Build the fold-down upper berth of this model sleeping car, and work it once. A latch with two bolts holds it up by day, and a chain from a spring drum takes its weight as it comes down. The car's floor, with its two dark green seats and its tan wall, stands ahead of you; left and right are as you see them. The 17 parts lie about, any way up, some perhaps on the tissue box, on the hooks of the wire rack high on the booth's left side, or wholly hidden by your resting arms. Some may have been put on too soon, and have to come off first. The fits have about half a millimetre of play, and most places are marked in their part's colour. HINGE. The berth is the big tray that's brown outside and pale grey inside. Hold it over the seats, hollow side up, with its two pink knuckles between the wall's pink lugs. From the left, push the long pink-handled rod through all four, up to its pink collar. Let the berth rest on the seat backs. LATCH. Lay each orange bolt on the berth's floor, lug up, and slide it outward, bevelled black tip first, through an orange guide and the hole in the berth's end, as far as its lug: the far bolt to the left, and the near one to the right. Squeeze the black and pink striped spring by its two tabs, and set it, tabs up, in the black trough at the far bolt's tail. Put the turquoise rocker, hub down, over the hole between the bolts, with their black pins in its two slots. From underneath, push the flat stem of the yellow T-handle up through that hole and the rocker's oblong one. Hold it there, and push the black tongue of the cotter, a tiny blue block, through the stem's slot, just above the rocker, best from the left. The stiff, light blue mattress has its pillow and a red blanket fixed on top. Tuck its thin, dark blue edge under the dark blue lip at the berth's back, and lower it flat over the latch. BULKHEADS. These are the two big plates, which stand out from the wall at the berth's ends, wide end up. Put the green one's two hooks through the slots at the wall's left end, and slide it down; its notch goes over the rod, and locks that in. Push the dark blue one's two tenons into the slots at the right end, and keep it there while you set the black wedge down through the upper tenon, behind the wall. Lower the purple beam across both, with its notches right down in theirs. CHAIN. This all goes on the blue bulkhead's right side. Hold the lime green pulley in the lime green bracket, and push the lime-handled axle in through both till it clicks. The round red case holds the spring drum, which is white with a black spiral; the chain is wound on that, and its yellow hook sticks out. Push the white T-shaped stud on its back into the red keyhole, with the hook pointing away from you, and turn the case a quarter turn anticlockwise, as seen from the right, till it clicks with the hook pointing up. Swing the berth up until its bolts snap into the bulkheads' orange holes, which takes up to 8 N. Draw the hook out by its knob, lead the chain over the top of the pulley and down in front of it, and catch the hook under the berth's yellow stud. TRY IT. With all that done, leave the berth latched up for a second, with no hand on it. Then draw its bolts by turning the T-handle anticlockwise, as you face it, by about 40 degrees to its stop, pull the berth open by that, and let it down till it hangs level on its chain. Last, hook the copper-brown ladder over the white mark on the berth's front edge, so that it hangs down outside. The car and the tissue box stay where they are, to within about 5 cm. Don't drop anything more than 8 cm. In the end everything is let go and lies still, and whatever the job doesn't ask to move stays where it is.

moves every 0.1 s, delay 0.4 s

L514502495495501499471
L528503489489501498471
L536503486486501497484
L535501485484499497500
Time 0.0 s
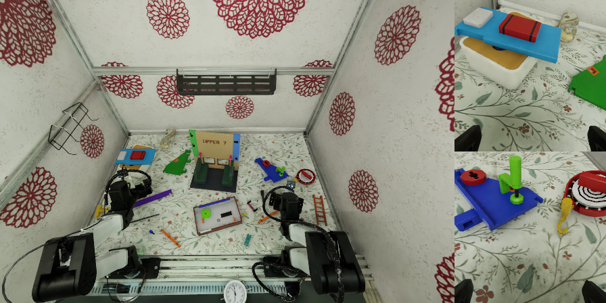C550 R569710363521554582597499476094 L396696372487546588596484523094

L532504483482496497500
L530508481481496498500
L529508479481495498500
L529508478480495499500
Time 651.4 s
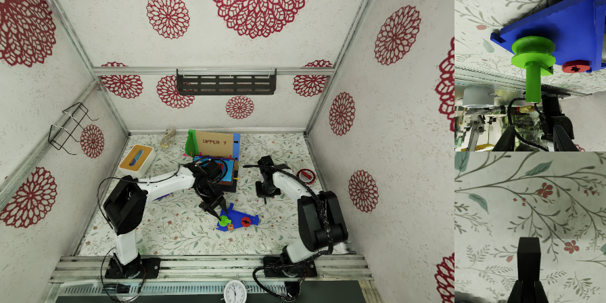C550 R543707361500599517600499504007 L496694330553572455571492570033

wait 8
L496486501507500495515
L492471502514501490515
L488461503520502486508
L487455505524502484500
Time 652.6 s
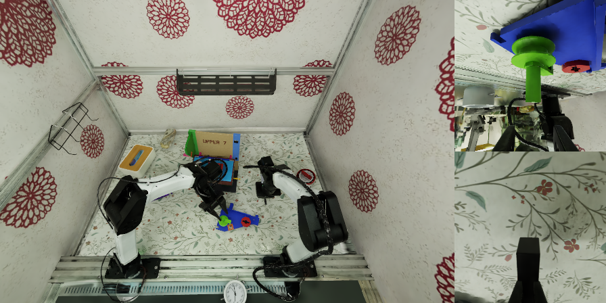C550 R544707361500599517600499504006 L496694330553572455571492570033

R489491495501497508495 L487463508526502484500
R478482489502494516495 L485473511526501486500
R469473485503492522495 L485479513527500486500
R463466483504490526495 L486478514528500486500
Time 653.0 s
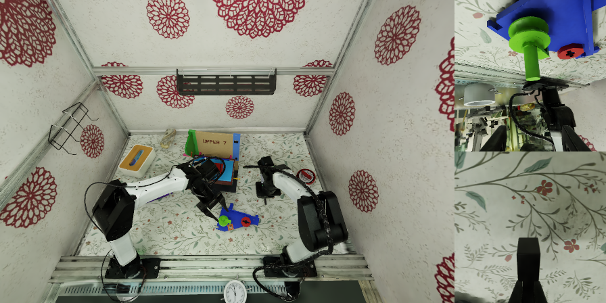C550 R544707361500599517600499504006 L495686329559571460571479568048

R460467481502489528495 L487477515529500484500
R459469478501489528495 L489476516529501484500
R459470477500488528495 L489478516529501484500
R459468477501488529495 L490478516530501483500
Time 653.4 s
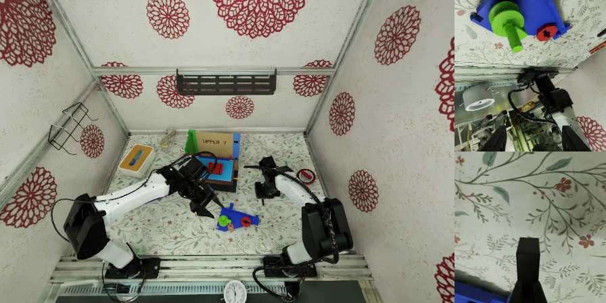C550 R539703359487597520599511508006 L491677329568568474567455559048

R458466478501488530495 L489479515530501483500
R457465479502488530495 L490477515531501482500
R456463481503488530493 L491475514531501482500
R455461481504488531494 L491475513531502481500
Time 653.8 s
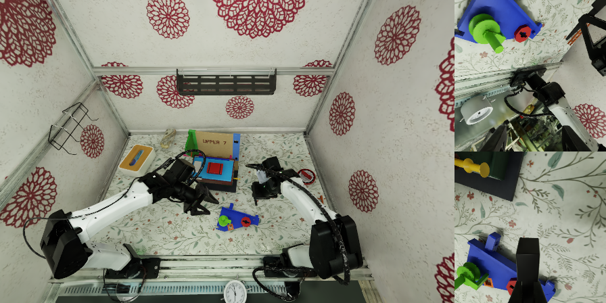C550 R528694354462590521592535517006 L487671330578561487560434545048

R456459482504488532494 L491474512531502481500
R457458482504488532495 L491474512532502480500
R457456483504489532494 L492472511532503480500
R458454483504488532493 L491471510533503480500
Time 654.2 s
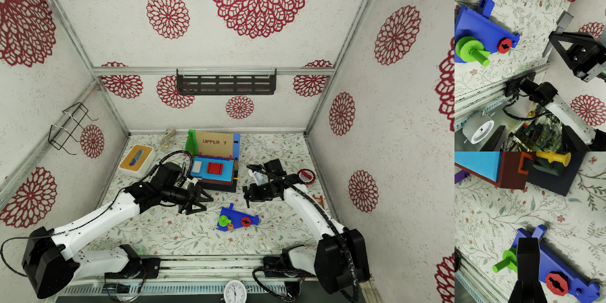C550 R518686348439577517578556526006 L483668332586551500549417528048

R458452483504488533493 L491469509534503480500
R459450484505489533493 L490468507534503480500
R471459489505491525494 L493471505528502484500
R474458490506492524494 L493470505527502485500
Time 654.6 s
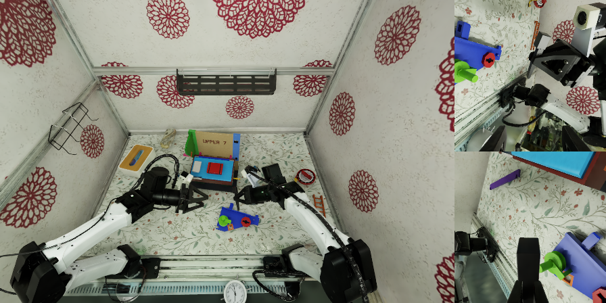C550 R507678342419558512558574534008 L479665334593536508536407508048

R476458492506492522495 L493471504526502486500
R476461489506492522495 L491474504525501486500
R482466491506493517495 L493478502520500489500
R486469494506495515495 L494478501519500490500
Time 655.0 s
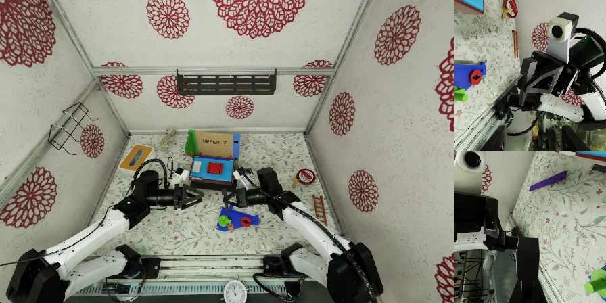C550 R496670337407536506536585538006 L477661336597521512522403487048

R488473495505495514495 L494479501517500491500
R488477493504495513495 L493482502516499492500
R489479493504495511495 L493485502514499492500
R490478494505496510495 L493487502512499493500
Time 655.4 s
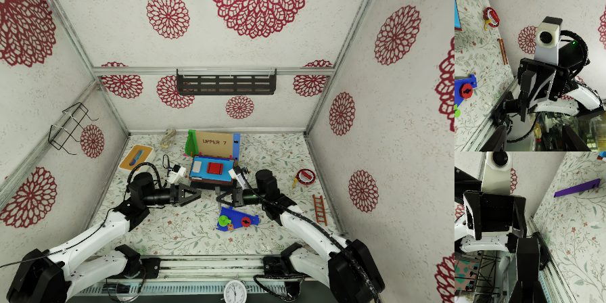C550 R490663335402521502520589541006 L476657337599509512512404473048

R491478495505496510495 L493488502511498493500
R492481495505497509495 L493487501511498494500
R493484495504497509495 L494487501511498494500
R495485496504498507495 L494489501510498495500
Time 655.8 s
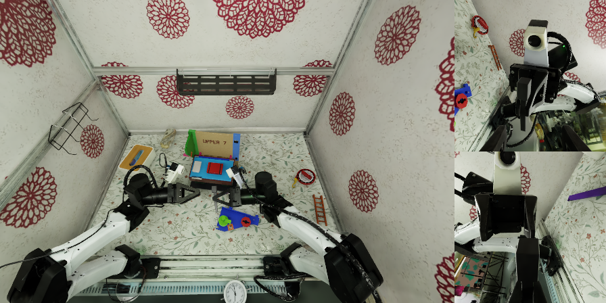C550 R487660334401512500511590542006 L475654337599503511507407464048

R497487498504499506495 L495491502508498496500
R498489498504499504495 L495493501506498496500
R498491498503499504495 L495494502506498497500
R498493498503499503495 L495494502505497497500
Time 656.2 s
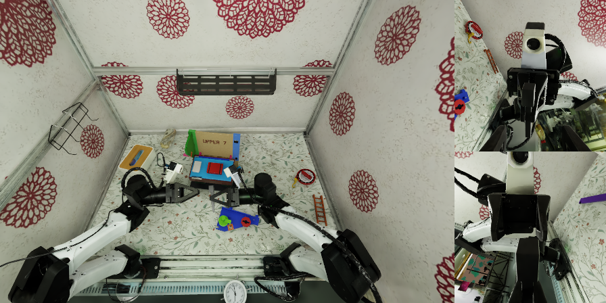C550 R485657332400506497504590543006 L474652337599499510503409459048

R498493498503499503495 L495494502505497497500
R499494499502499502495 L496495501504497498500
R500496500 L497495501504498498500
R500498500 L498495500503498499500
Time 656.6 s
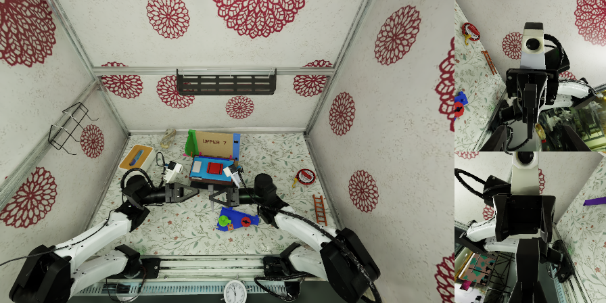C550 R485656332400503496501590544006 L474652337599497510502410457048

L499497501
hold
L500501502
L500502502
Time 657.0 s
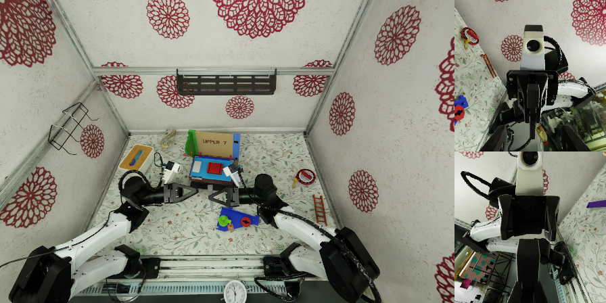C550 R484654332400501496499589546007 L473651337599495511500411454048

L500502501
L501502501
L501502500
hold
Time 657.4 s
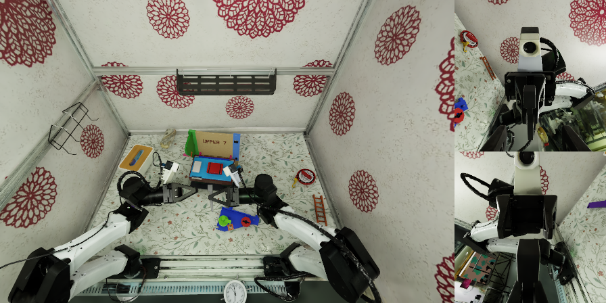C550 R484654332400501496499589546008 L473650337599494511500412453048

hold
hold
hold
hold
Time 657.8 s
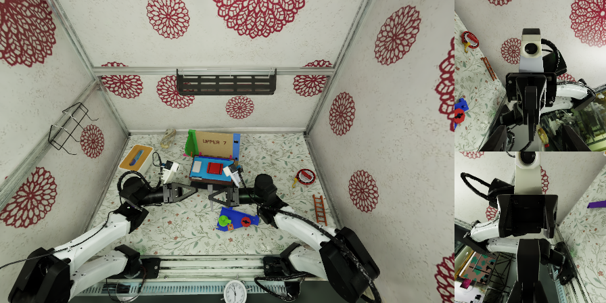C550 R484654332400501496499589546008 L473650337599494512501412453048

hold
L508498503
L515498506
L515497506
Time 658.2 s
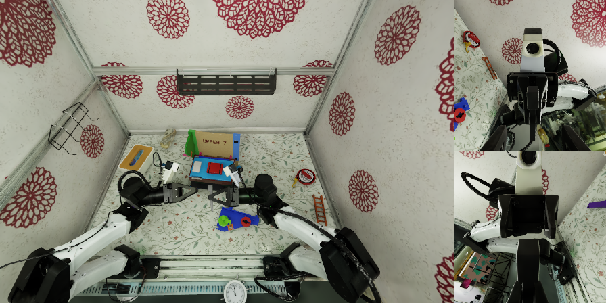C550 R484654332400501496499589546008 L473651338599495513501411454048

L516491508502500498500
L514487507504499497500
L514486506504499497500
L512486505504499497500
L511486505504499497500
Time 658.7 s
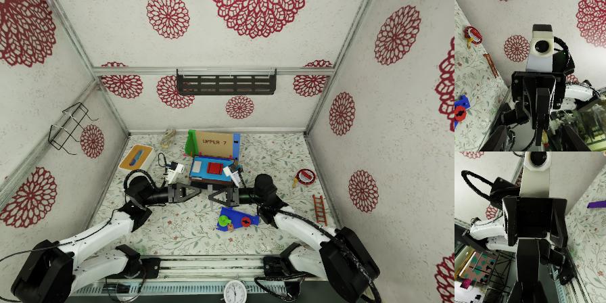C550 R484654332400501496499589546007 L476653338599497512503410457048

L511486505504500497500
L511487504504500497500
L511487503504500497500
L511486503504500497500
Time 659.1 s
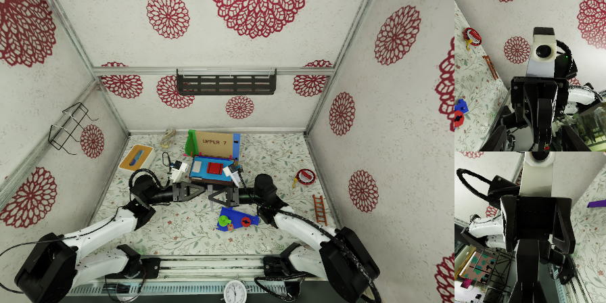C550 R484654332400501496499589546006 L480653339599497513503410457048

L508487503504500497500
L506487503504500498500
L504488502504500498500
L504488501503500498500
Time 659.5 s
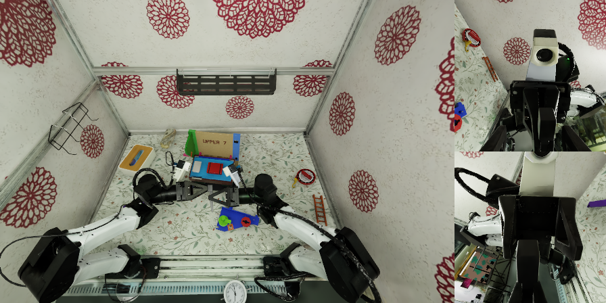C550 R484654332400502495499589546006 L482653340599497513503410457048

L503490501503501498500
L503490501503501498500
L502491501
L502494500
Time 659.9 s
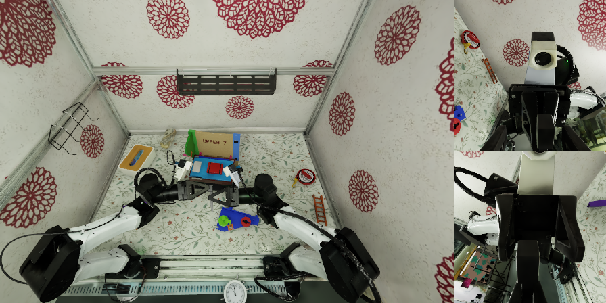C550 R484654332400502495499589546006 L483652341599496513502410456048

L501497499
hold
hold
hold
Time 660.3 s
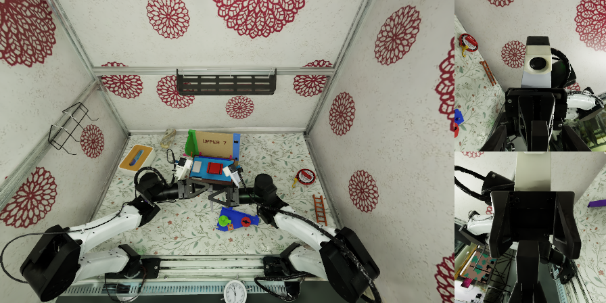C550 R484654332400501495499589546006 L484650341599495513501411454048

hold
hold
hold
L500500499499500500460
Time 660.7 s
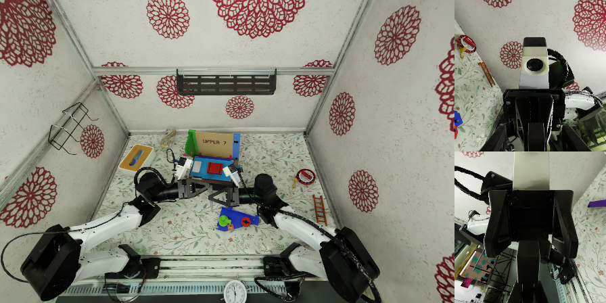C550 R484654332400501495499589546008 L484649341599494513501412453048

L500500499499500500460
L500500499499500500472
L500501500499500500487
L500501500499500500488
L500501500499500500488
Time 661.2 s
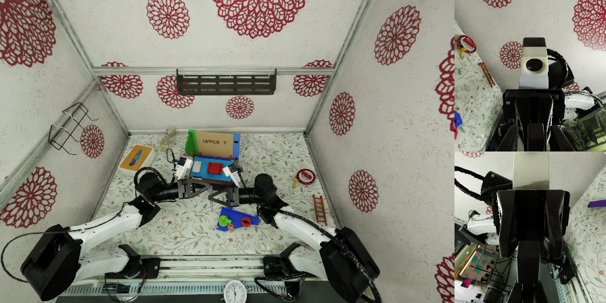C550 R484654332400501495499589546008 L484649341599494513501412453021

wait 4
R500500500501500500521
R500500500501500500521
R500500500501500500516
hold
hold
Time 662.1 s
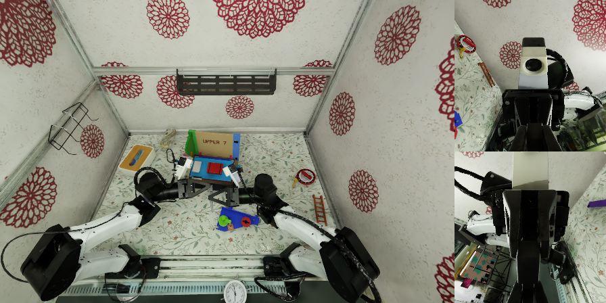C550 R484654332400501495499589546009 L484649341599494513501412453013

hold
R509501500
R516501501
R520501500
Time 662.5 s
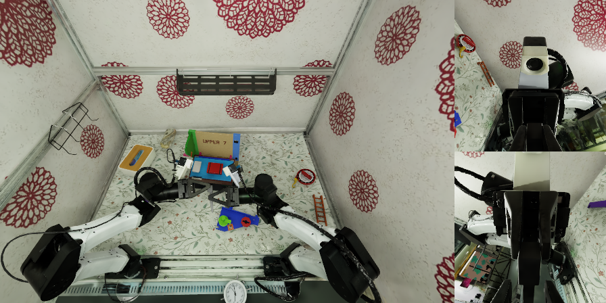C550 R484654332400501495499589546027 L484649341599494513500411454013

R516504497
R513509494496498498500
R512512495495498497500
R513512496495498497500
